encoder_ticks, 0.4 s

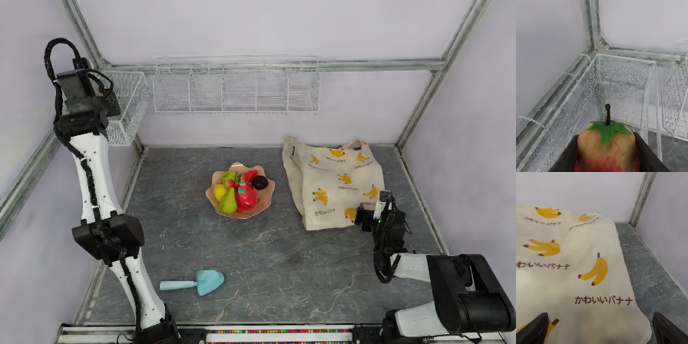R joints 1 84 19 44 15 -1, 371 -341 97, 91 -24 -35, -21 -97 12, 96. L joints 20 122 147 -46 0 3, 549 500 417, 88 32 -36, 32 -95 -5, 44. Camera -112 57 891, 63 0 -78, -1 -100 -1
2058,3002,2260,2553,2214,2033,96,2271,3434,3726,1521,2044,2081,44

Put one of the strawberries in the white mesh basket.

2058,3002,2260,2553,2214,2033,96,2270,3445,3741,1506,2043,2081,0
